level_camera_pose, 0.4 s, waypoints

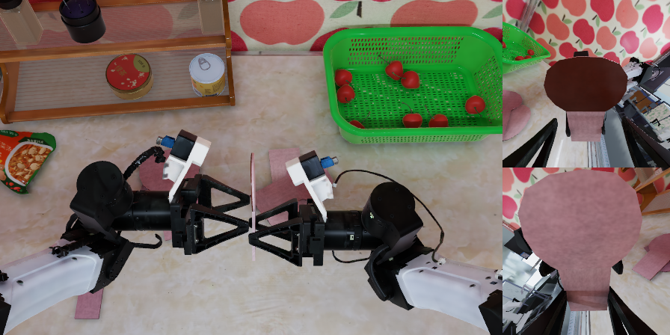R 8 644 245, -100 1 0, 1 72 69, 53. L -18 617 264, 100 -2 -2, -2 -68 -73, 88. Camera 848, 0 88 48, 100 0 0
R502661311400501500501572569053 L496654316600498498498432427088

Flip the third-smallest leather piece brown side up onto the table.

R502661311400501500501572569042 L499655317600498500498433426076
